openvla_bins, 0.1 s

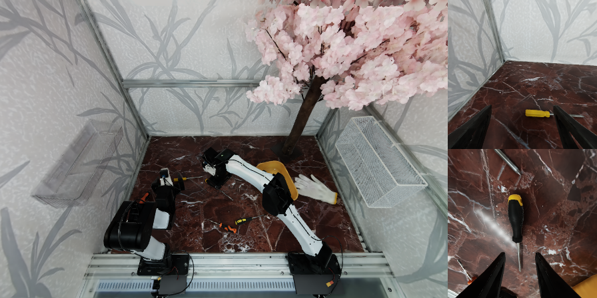R -23 179 943, -11 58 81, 65 -57 50, 45. L -273 140 906, -22 -59 77, 97 -15 17, 95. Camera 900, 0 -64 -77

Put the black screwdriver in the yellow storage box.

128 128 128 128 128 128 124 128 128 128 128 128 128 255
